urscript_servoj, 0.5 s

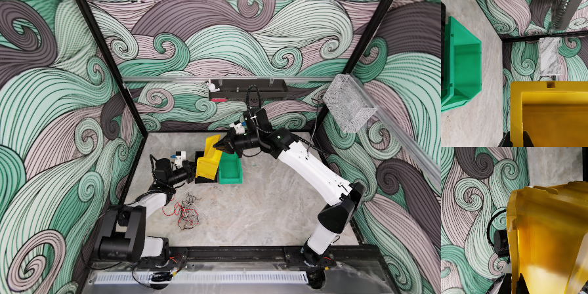R joints 40 101 108 -42 -33 72, 309 77 365, 20 86 -47, -13 -45 -88, 5. L joints -4 79 29 37 52 -74, 334 143 202, 53 -84 -14, -2 -17 99, 9. Camera -129 61 880, 64 0 -76, 0 -100 0
servoj([0.7005, 1.7600, 1.8936, -0.7251, -0.5674, 1.2642]) # right
rq_move(242) # right
servoj([-0.0705, 1.3817, 0.5103, 0.6426, 0.9140, -1.2852]) # left
rq_move(230) # left

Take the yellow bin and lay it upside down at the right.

servoj([0.6999, 1.7628, 1.8909, -0.7164, -0.5683, 1.2625]) # right
rq_move(255) # right
servoj([-0.0703, 1.3817, 0.5103, 0.6412, 0.9109, -1.2859]) # left
rq_move(143) # left
